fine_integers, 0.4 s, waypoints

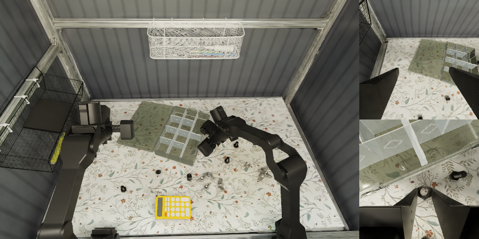R 428 -84 45, 29 29 -91, 71 -70 0, 21. L 349 297 292, 76 -2 -65, -2 -100 1, 86. Camera -116 66 887, 63 -1 -77, -2 -100 0
42761,-8447,4459,-26967,-11265,-5741,2098,34881,29708,29240,28340,-183,13141,8600

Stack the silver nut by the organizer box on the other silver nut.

36755,-21752,4950,-26515,-12447,-5317,1679,34880,29714,29226,28343,-198,13163,8600
